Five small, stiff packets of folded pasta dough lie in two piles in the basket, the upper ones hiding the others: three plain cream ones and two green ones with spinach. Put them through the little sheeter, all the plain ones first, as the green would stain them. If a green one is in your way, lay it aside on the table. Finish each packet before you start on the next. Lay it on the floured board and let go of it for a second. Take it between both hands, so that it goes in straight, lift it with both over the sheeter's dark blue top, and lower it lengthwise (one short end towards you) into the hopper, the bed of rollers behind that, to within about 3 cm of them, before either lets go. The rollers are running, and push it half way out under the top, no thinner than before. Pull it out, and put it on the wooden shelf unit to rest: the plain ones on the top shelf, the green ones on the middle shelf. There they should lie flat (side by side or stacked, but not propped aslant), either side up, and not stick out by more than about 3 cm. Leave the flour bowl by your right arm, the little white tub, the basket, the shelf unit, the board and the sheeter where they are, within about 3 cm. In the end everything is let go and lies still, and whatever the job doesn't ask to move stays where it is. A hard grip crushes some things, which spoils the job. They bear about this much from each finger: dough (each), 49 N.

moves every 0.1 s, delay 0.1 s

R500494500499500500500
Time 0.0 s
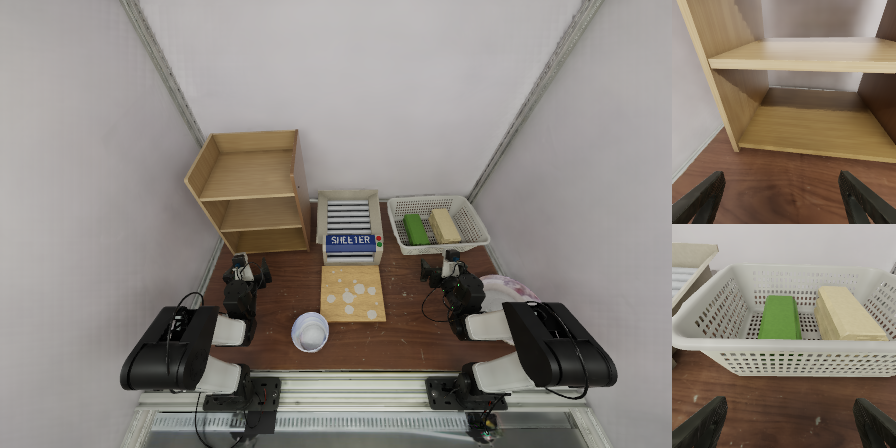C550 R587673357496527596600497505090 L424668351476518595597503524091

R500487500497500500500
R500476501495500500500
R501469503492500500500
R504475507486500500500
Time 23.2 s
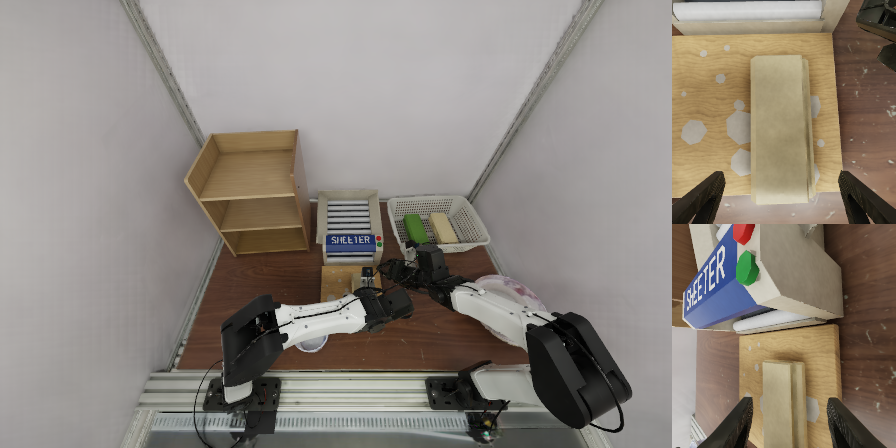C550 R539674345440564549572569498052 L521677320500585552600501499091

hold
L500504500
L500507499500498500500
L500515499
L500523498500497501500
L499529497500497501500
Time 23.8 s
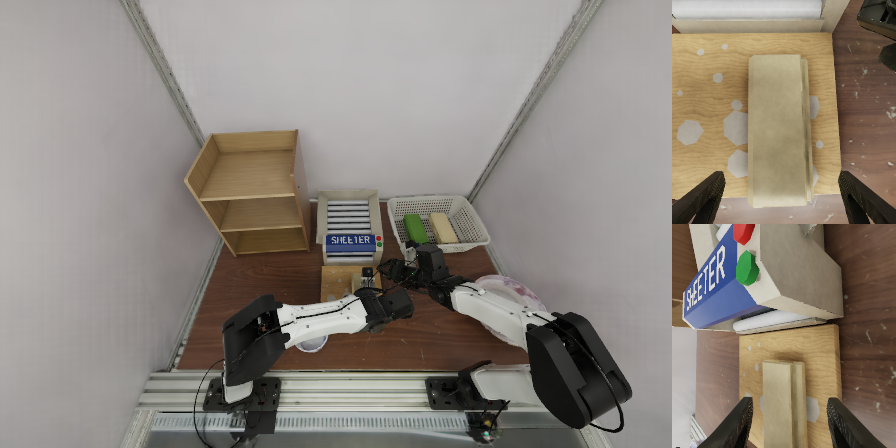C550 R539674345440564549572569498052 L522679320499585552600500500091

L499531497
L499527498
L500522500
L500514500
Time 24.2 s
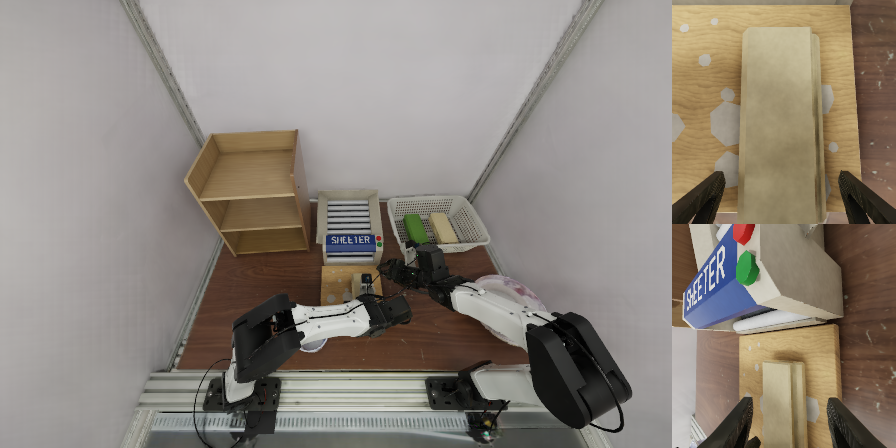C550 R539674345440564549572569498052 L522688319498586552600502502091

L500508500
L499504499501499500494
L498504499500499501494
L497504499500499501489
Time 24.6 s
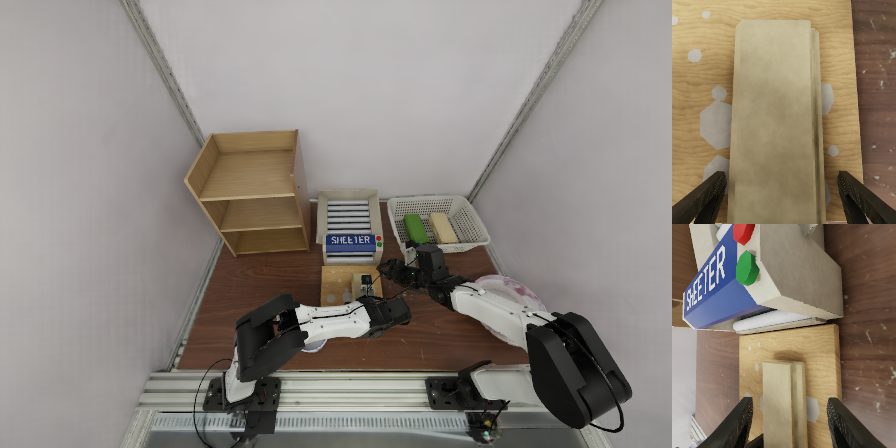C550 R539674345440564549572569498052 L522689320499585552600500502086

L497504499500500501489
L497503499500500501489
L498503499500500501489
L499501499500500501489
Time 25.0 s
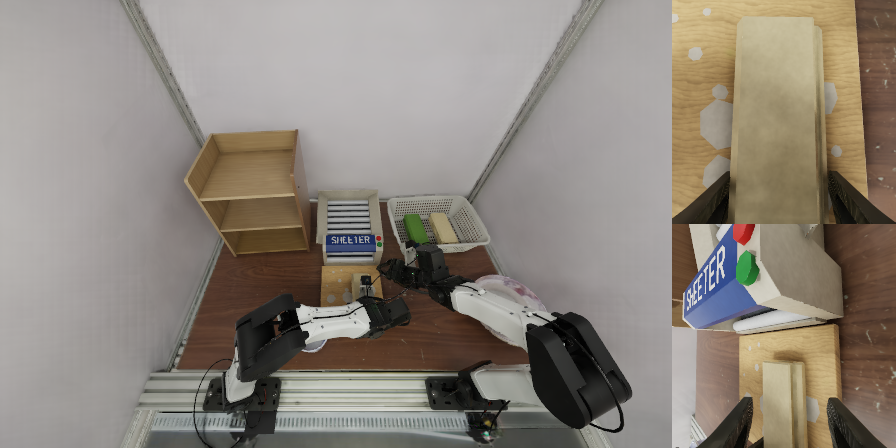C550 R539674345440564549572569498052 L522689319498585552600501502070

L500501499500500500489
L499501499500500500494
L499501499500500500494
L499499499500500496494
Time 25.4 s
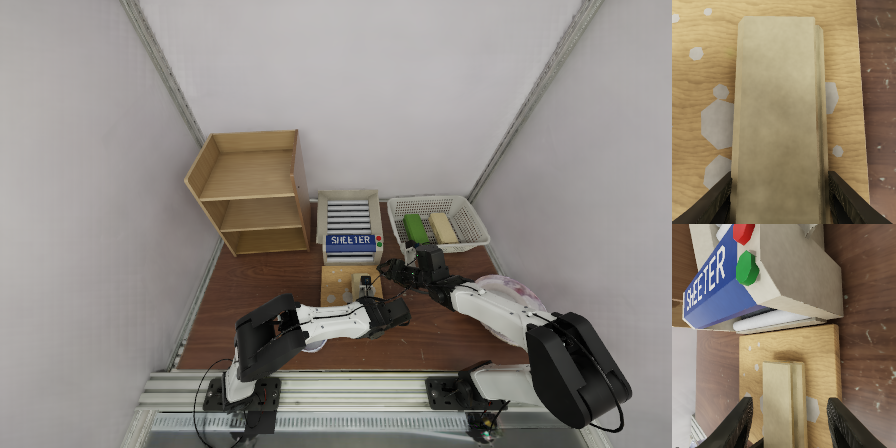C550 R539674345440564549572569498052 L522689319498585552600501502070

L498497499499500491504
L497495499499500485500
L498493498497501481500
R496502499 L499491497496502478500
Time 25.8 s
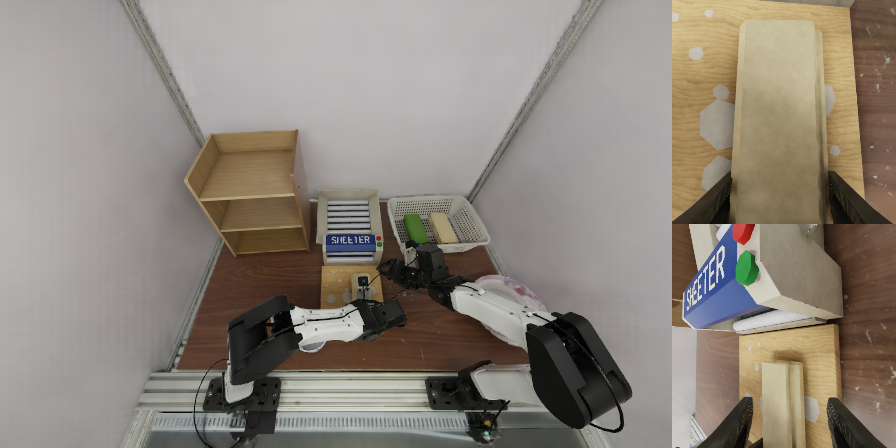C550 R539674345440564549572569498052 L521689319508583555599489502070

R491503498 L499490497495502477500
R487505497500499500500 L499489497495502480500
R485504497 L500490498495502483500
R485502498502498501500 L502490498495501485500
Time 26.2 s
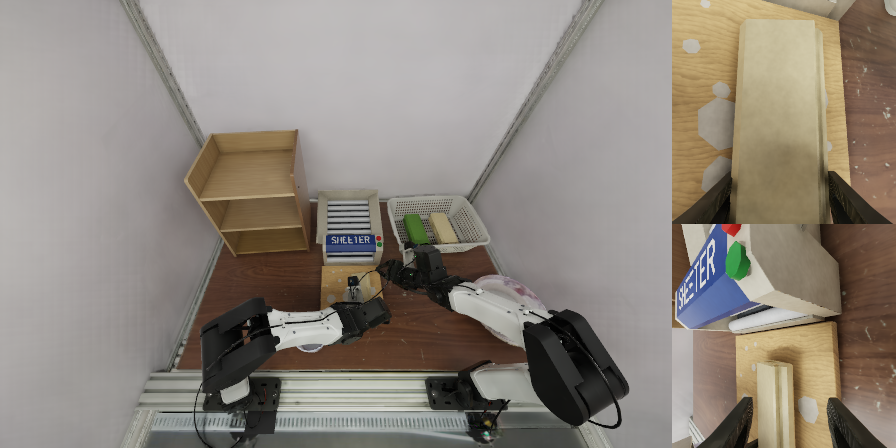C550 R538676344441566547573568496052 L520688319523581554596472501070

R487500499 L501490498496501487500
R489500500 L501490498496501489500
R489500499 L501489498496501488500
R489501499502499501500 L501488498496501486500
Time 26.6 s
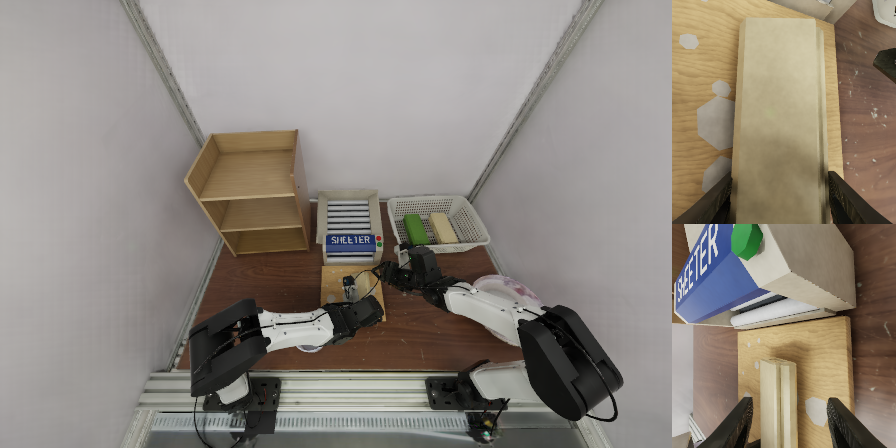C550 R535676344440565547573568497052 L519687319530579553593464501070

R490502499 L501488498496501486500
R492501499 L502489498496501489500
R494500500 L503490498496501492500
R496498500 L503490498497501493500
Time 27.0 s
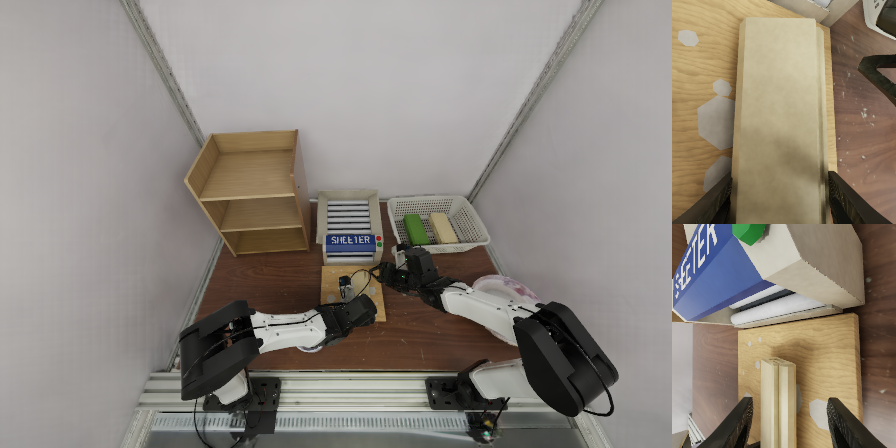C550 R533677344440565547573568498052 L519687319535577552591458501070

R496499500 L503490498497500494500
R496499499 L503490499497500494500
R497499499 L503491498497500495500
R497500499 L503493498498501496500
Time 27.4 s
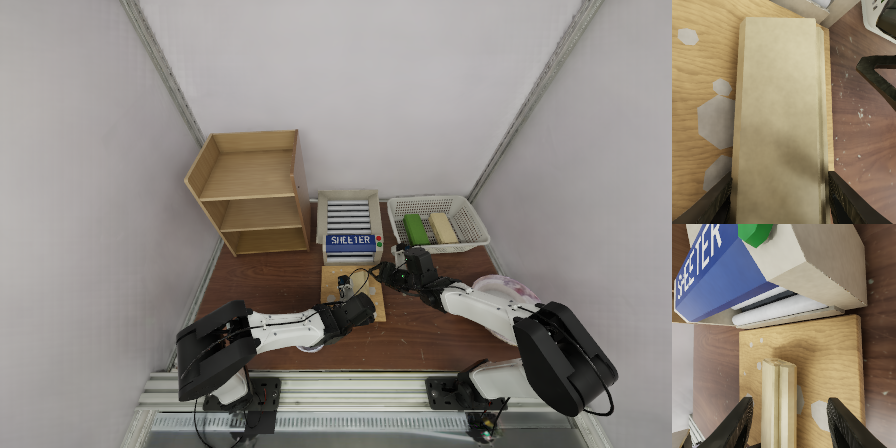C550 R532676344440564547573569499052 L519686319538578551589455502070

L503494498
R500502498 L504495500
R501503497 L504496501
R501504497 L504496502
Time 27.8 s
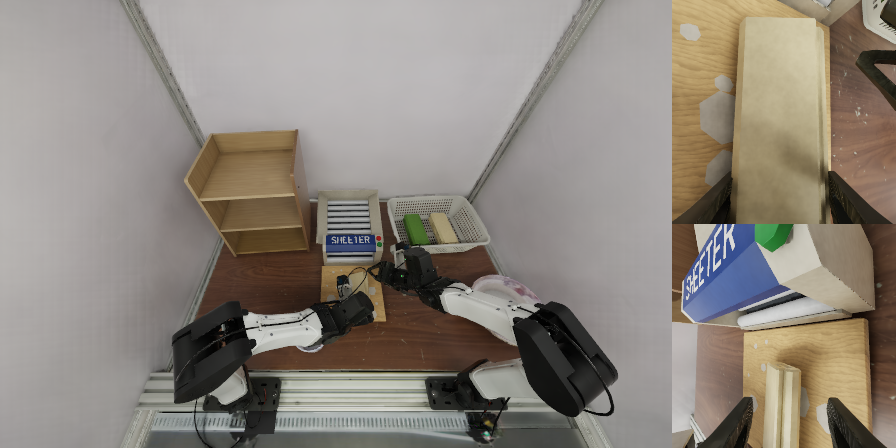C550 R532676344439563548572569500052 L518685318539578549589454503070

R501502498 L503496502
L503496502
L503496502
L503496502
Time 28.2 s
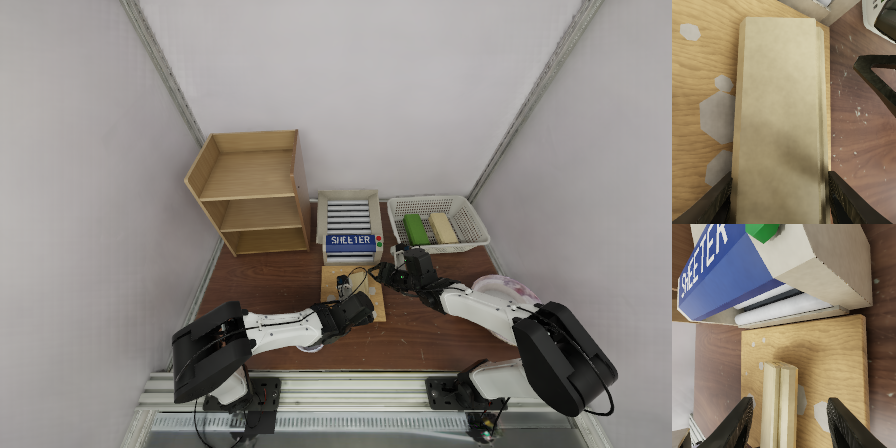C550 R532677344439564548572569499052 L518685318539578549589454503070

L503496502
L503496502
L503496502
L503496502
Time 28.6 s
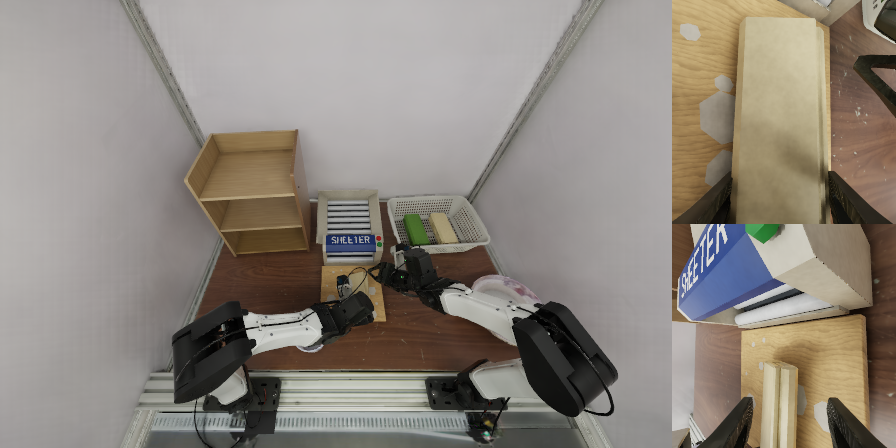C550 R532677344439564548572569499052 L518685318539578549589454503070

L503497502
L503497502
L503497502
L503497502
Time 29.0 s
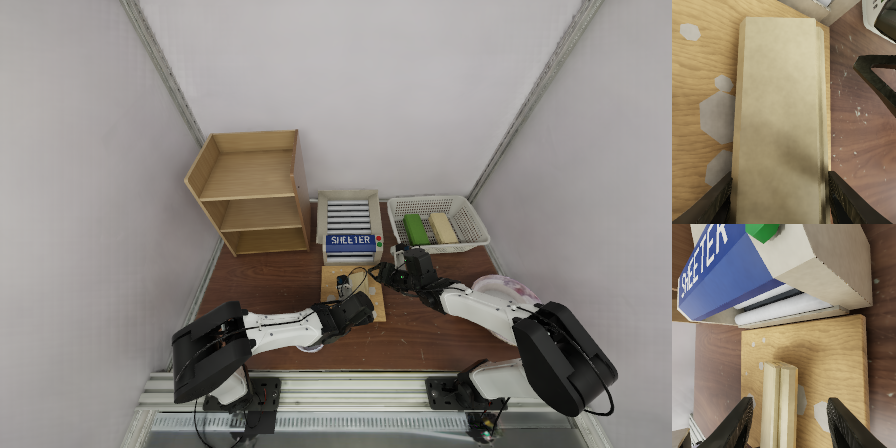C550 R532677344439564548572569499052 L518685318539578549589454503070

L503497502
L503497501
L503497501
L503497502
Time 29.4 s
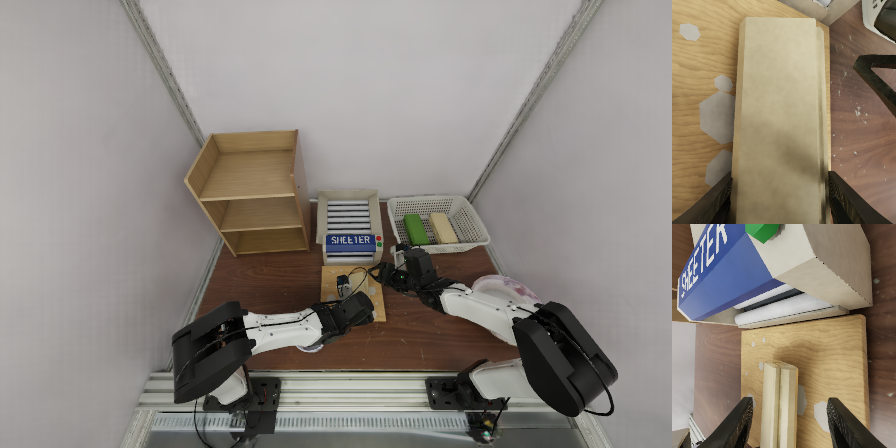C550 R532677344439564548572569499052 L519685318539578549589454503070

L503497501
L503497501
L503497501
L503497502
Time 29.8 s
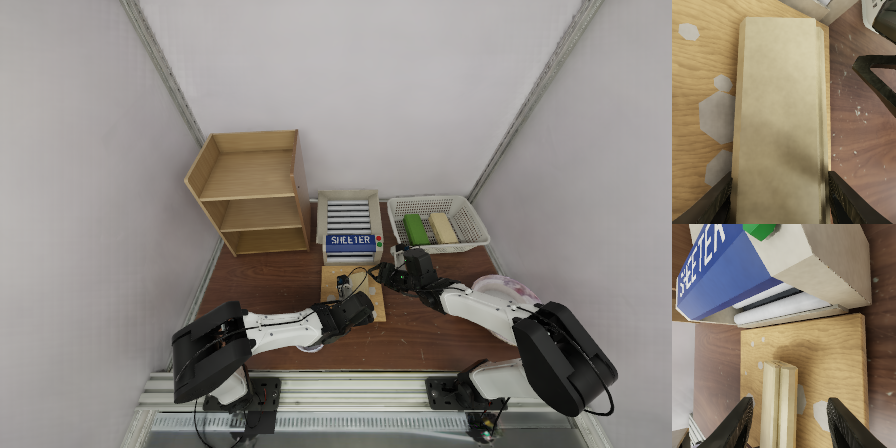C550 R532677343440564547572569499052 L519685318539578549589454503070

L502497501
L502497501
L502498501
L501498502
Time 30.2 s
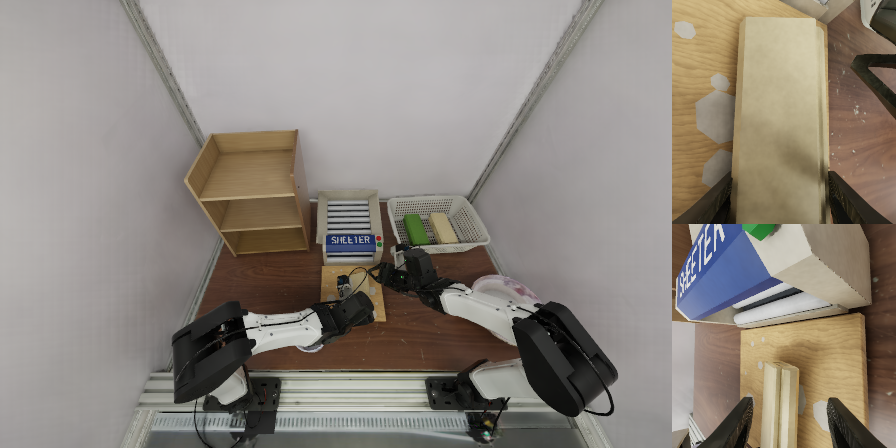C550 R532677343440564547572569499052 L519685318540578549588453502070

L501498502
L500498502
L500498502
L500498502
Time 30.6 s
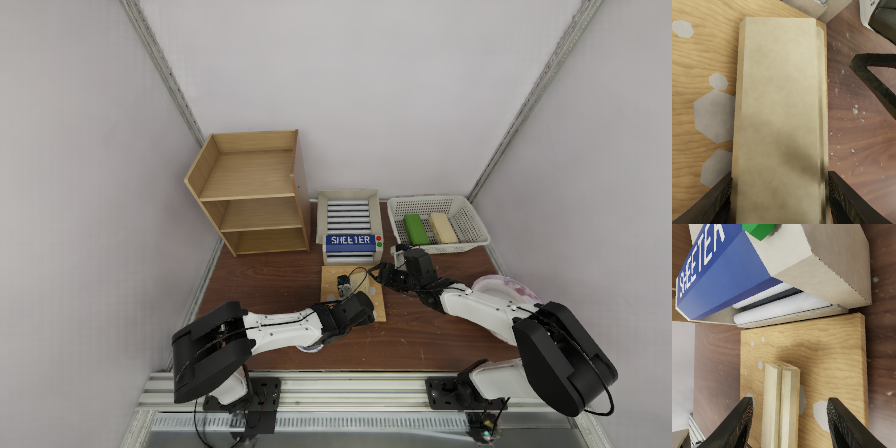C550 R532677343440564547572569499052 L519685318540578549588453502070

L500498502
L500498501
L500498501
L500498501
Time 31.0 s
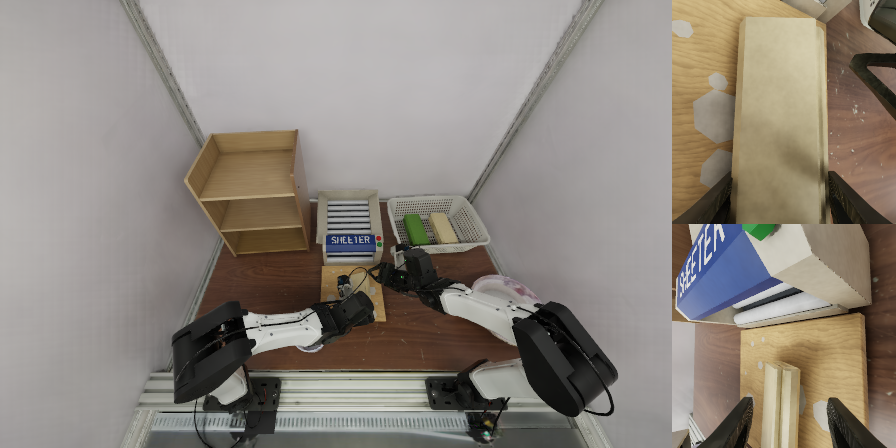C550 R532677343440564547572569499052 L519685318540578549588453502070

L500499502
L500498502
hold
hold
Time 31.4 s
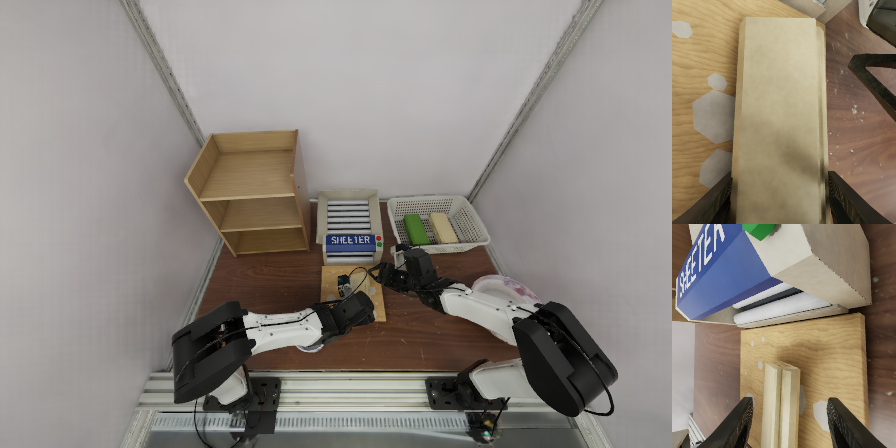C550 R532677343440564547572569499052 L519685318540578549588453502070

hold
hold
hold
hold
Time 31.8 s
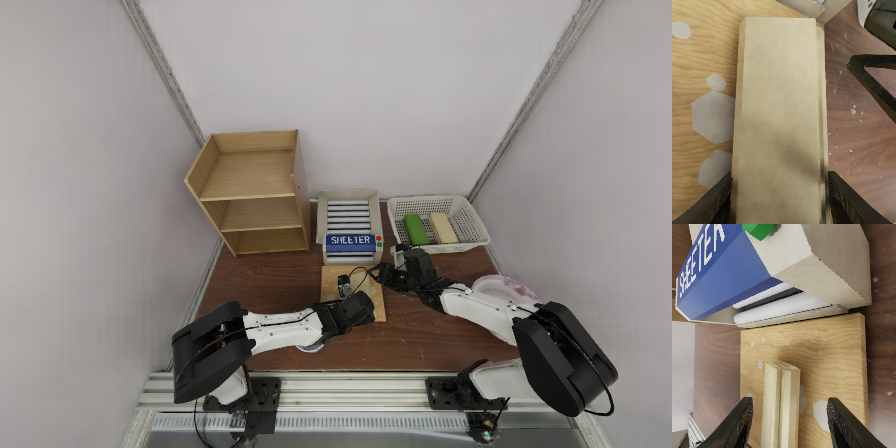C550 R532677343440564547572569499052 L520685318540578549588453502070

hold
hold
hold
R496502499499500500500
